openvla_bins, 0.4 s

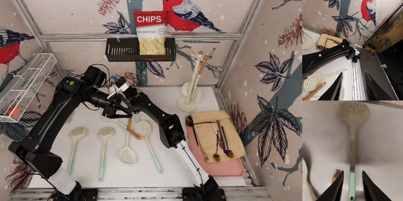R -94 48 1022, -6 18 98, 99 -14 9, 41. L -83 43 602, 91 40 13, -4 39 -92, 45. Camera 874, 0 -64 -77

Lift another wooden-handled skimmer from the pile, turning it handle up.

143 106 108 137 128 136 111 133 139 164 155 116 152 124
